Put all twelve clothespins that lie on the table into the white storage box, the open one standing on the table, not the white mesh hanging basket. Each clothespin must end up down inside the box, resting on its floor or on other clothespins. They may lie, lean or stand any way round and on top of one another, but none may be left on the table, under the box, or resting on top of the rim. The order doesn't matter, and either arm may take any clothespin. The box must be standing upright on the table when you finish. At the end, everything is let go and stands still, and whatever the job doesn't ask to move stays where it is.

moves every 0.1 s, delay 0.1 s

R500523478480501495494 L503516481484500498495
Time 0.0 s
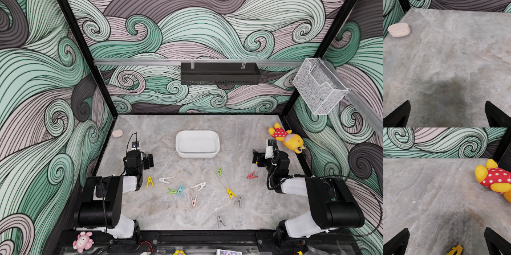C549 R596695381505541591600497496093 L433704377484555582599503517093

R499545456461501491494 L505533461467500496495
R490536444454498486490 L509524454461499494489
R481519441455494484492 L511507456463498492492
R464507435456488486487 L518495454465497491487
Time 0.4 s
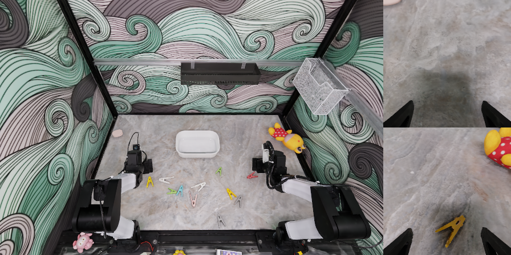C549 R594703373506562578600491499085 L434711369485572568598505517084

R454504427456485489491 L522493449464497490491
R448505423455485492487 L524493446463497489487
R449504422456486493491 L523492446463495490491
R451505426458489495487 L522493449465495491487
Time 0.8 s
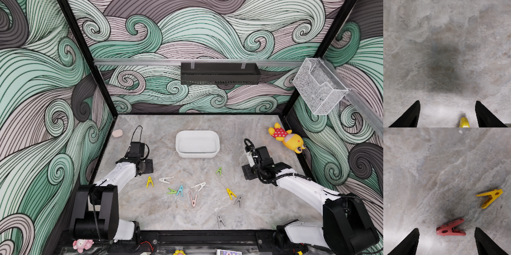C549 R573701355500588547595485527067 L440706359492591540598501517066

R450508428459490496491 L523497451465495491491
R456511440464492497489 L518504459469494493489
R460510454471493498493 L514505469474494495493
R476509469479496498495 L508506479481495498495
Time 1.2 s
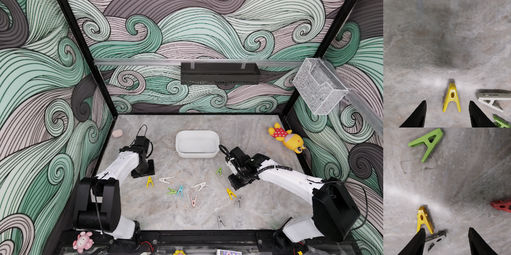C549 R556703340499599517589493545053 L446705351498599516598499520053

R488509477486498497500 L505505486487497499500
R497505484491500497500 L503502490492498499500
R501501489494500498500 L503499493495499499500
R502498493496501498500 L502497495496499499500
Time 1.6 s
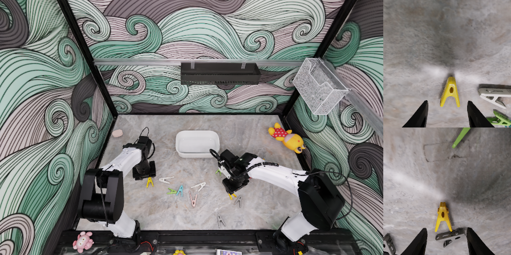C549 R549707333500600502587499550049 L447708347499600502597500523049

R502498494497501498500 L502497496497499500500
R502498495497501498500 L502497496497499500500
R501498495497501498500 L502497496497499500500
R501498496 L502497497
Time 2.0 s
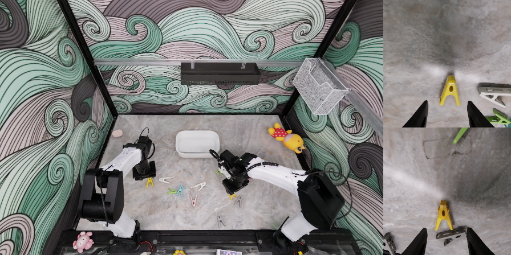C549 R550707333501600501587499550049 L447707346499600501597500524049

R500499497 L501498497
R501499498 L501500497
L500500498
hold
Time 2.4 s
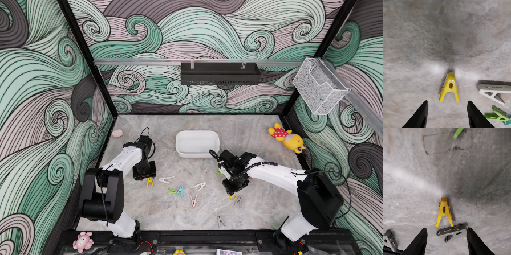C549 R550707332502600499587499549049 L448707346499600499597501524049

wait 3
R493508504502500502500
R487516507504501504500
R490522505503501503500
R496526501
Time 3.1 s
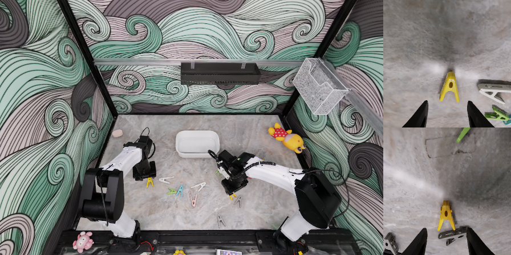C549 R548708333501600500587499549049 L448707345499600499597501524049

R501523498501500500500
R502519498
R501515499500500500500
R502514498
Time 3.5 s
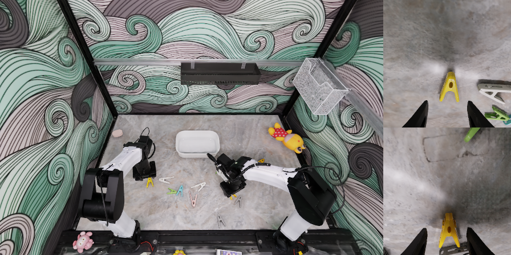C549 R548714332501600500587500549049 L448707345499600499597501524049

R505513496
R507513494498500498500
R506510495
R505509495
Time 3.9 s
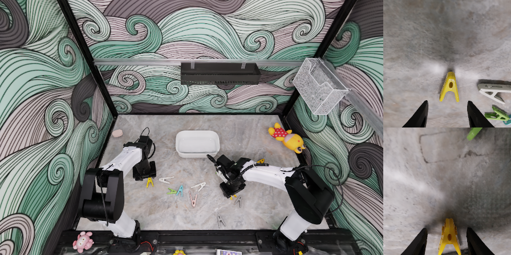C549 R548716332501600500587500549049 L448707345499600499597501524049

R505509495
R505509495
R505509495
R505509495
R505509495
R505509495
R505504497 L503508507502503500500
R504500498 L505515513505506499500
R503500498499500499484 L504522509503505500500
R502501499500500499484 L503526501501504500500
R503501499500500499478 L502522497499503500500
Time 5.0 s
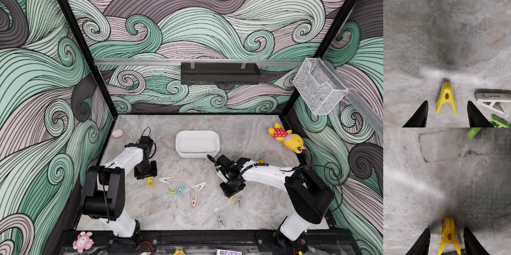C549 R548716332501600499587499549038 L448710348500600502598500522049

R504502498499500499486 L501518496
R507501494497500498473 L501514497
R510500491496500496479 L501514496498502500500
R508494495497500496483 L500513493497502500500
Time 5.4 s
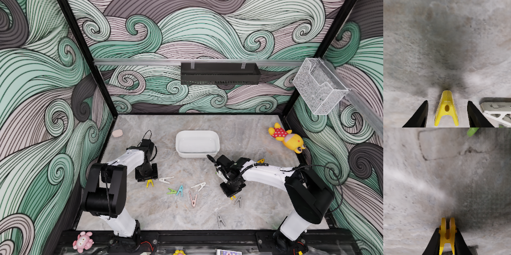C549 R548716331502600499587499549016 L449715348500600502598500521049

R505488500498500497485 L500512491496502501500
R496480517502496500485 L500509491497502501500
R489475530505492503485 L500507493497501500500
R479471549510483505490 L500507493497501500500
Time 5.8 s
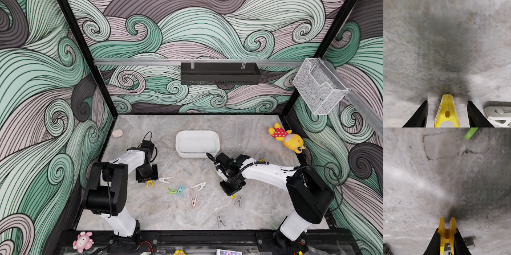C549 R547711333502600498587499550016 L449716347500600501598500521049

R475471562514475507490 L500507493497501500500
R473472569517468505490 L500507493497501500500
R473474571520463504490 L500507493497501500500
R473476572522459502490 L500507493497501500500
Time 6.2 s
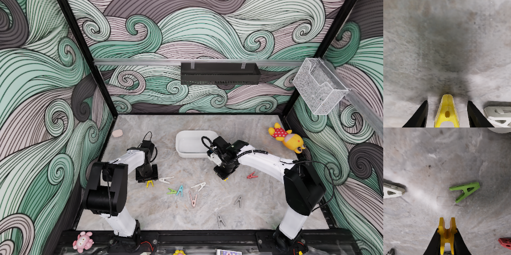C549 R537702352492599510575499567016 L449716347500600501598500521049

R473477572524457500490 L500507493497501500500
R474479573526456498490 L500507493497501500500
R473479572527456496490 L500507493497501501500
R473481573527458494490 L500507493497501500500
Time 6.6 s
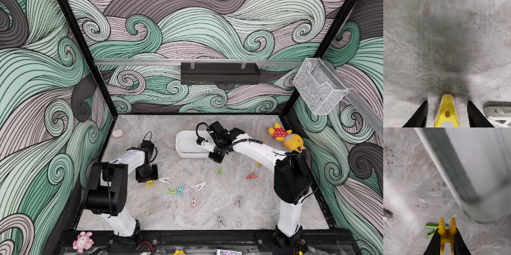C549 R528695373482595526544484588016 L449716347500600501598500521049

R473482574527460493490 L500507493497501500500
R476486570526465492490 L500507493497501500500
R480491564524469491490 L500507493497501500500
R486498548518476492490 L500507493497501501500
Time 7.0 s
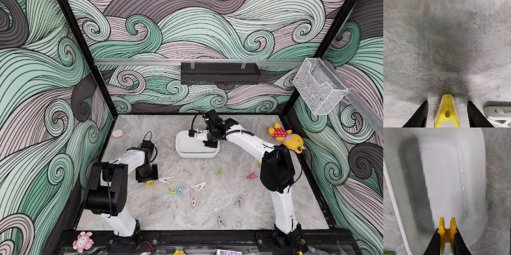C549 R519691394475588539509462592016 L449716347500600501598500521049

R490502537514482494490 L500507493497501500500
R496502523509489496490 L500507493497501500500
R499499516507494498490 L500507493497501500500
R500497512505497499490 L500507493497501500500
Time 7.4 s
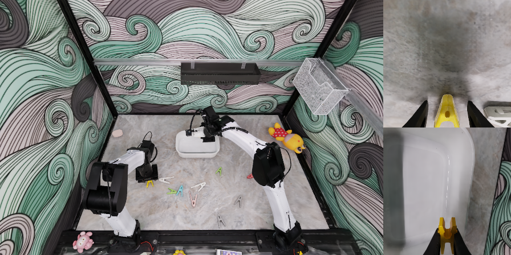C549 R515692403473586543492453588016 L449716347500600501598500521049

R500496511505498500490 L500507493497501500500
R501496511505499501490 L500507493497501500500
R501498509504499500490 L500507493497501500500
R502499508503500500490 L500507493497501500500
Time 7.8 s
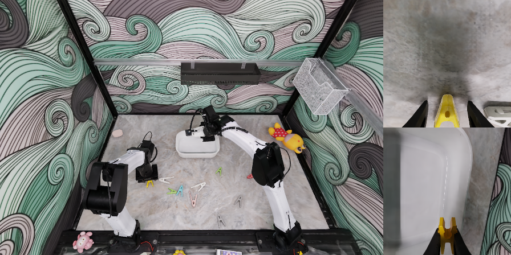C549 R515691404472585545489451586016 L449716347500600501598500521049

R502501506 L500507493497501500500
R501501504 L500507493497501500500
R500501502 L500507493497501500500
L500507493497501500500
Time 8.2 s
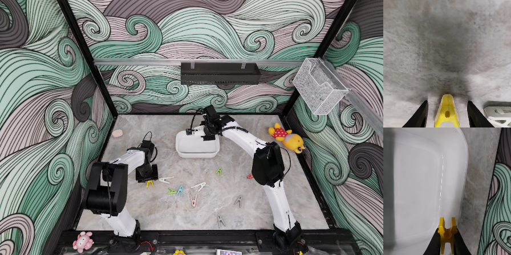C549 R515691406472584546489449586016 L449716347500600501598500521049

L500507493497501500500
L500507493497501500500
L500507493497501500500
L500507493497501500500
L500507493497501500500
L500507493497501500500
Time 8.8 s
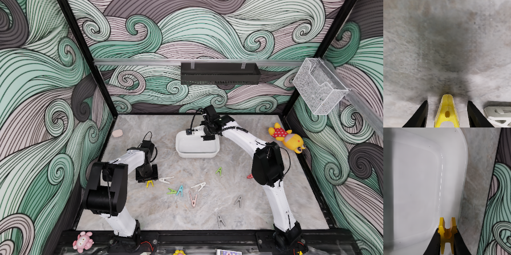C549 R515691406472584547489449585016 L449716347500600501598500521049

L500507493497501500500
L500507493497501500500
R497508503501500501490 L500503493497501500500
R495515508503500502490 L500500493
R497535504499500500490 L500501494498501500484
R502556496494500497490 L501501495498501500484
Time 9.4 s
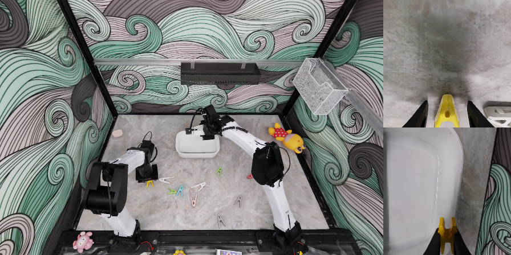C549 R515691407471583548490447584016 L449716347500600501598500521049

R504560493492500495490 L500501494498501500478
R504553493492500496490 L500502493497501501486
R502534495495500498490 L500501490496501501473
R501521496497500499490 L499500487494501501477
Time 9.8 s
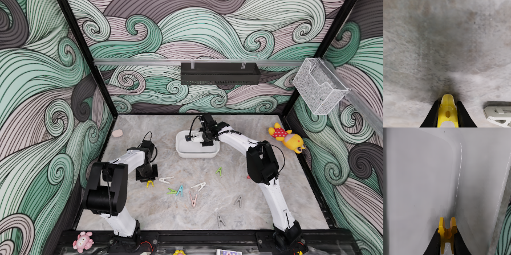C549 R515707407475587543488453587016 L449716347500600501598500521023

R502514495497500499514 L500497487494501501479
R503514493497500498500 L500493488494501501481
R506515489494500497521 L505487494495501500481
R508515485493500496510 L510482503498501500481
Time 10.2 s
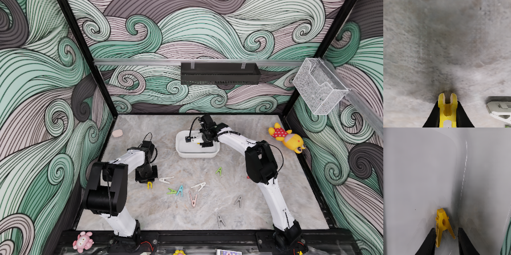C549 R515710407475587543488453588028 L448716345500600497598501521019

R509505483492500495505 L517478514501502499490
R510496482492500495500 L522478519502502499490
R511476479493500495500 L525481522502502498490
R510456478495500496500 L526485522502502498490
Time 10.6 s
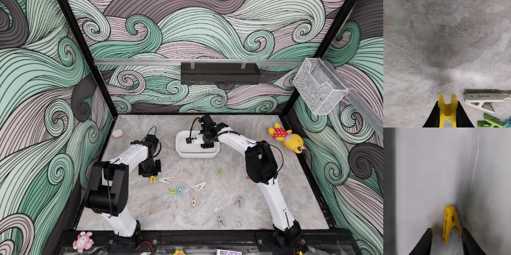C549 R517710404478590538486458590037 L454709351501600501599499516019

R509438469496506499500 L526487521502503498490
R508421461497511503500 L526488522503503498490
R508421446495518506500 L527488523504504498490
R508433432492522507500 L527489524504504498490
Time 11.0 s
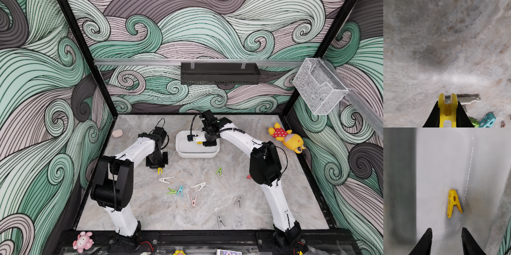C549 R520697398481591536491462592037 L463704360503600507599496511019

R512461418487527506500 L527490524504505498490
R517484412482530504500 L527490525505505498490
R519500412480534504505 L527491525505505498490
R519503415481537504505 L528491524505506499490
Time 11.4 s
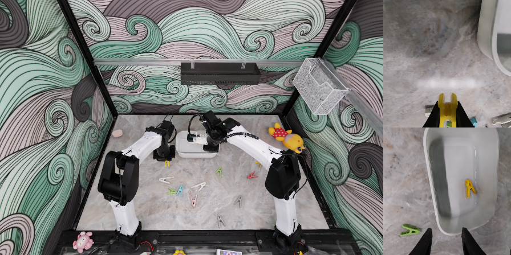C549 R520684376482593531514471595038 L471700369506599512600493505019

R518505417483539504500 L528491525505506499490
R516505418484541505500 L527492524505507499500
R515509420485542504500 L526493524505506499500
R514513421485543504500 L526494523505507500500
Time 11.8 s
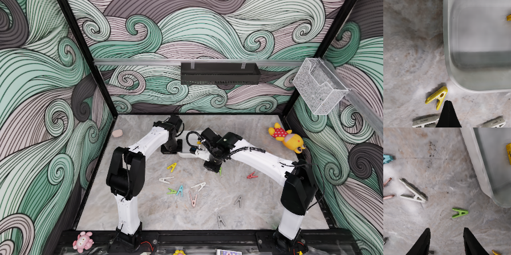C549 R524687350489597519546488588041 L481697377509598519600491498000

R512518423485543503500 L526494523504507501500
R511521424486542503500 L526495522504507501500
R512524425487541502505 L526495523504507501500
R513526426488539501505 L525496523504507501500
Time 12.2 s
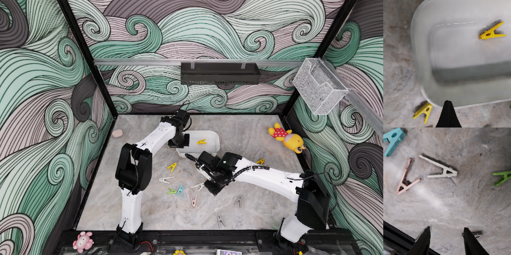C549 R526694327494599510574498567042 L490694386512596523599489491000

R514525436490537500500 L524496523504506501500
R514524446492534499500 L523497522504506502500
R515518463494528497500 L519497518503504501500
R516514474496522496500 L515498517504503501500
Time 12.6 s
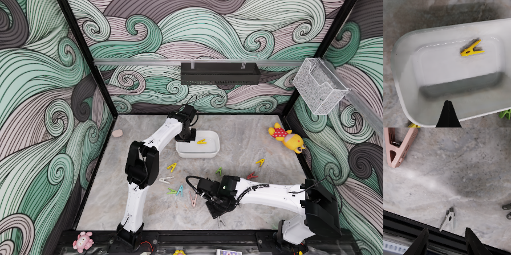C549 R529704307499600501591500542046 L498692394516595528598488485000

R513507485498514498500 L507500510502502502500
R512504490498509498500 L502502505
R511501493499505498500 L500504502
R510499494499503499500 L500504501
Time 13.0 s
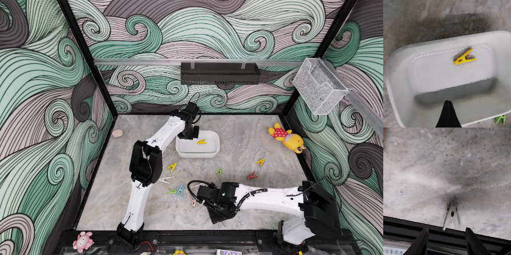C549 R531706303501600500596499529046 L501691397517594529598488484000

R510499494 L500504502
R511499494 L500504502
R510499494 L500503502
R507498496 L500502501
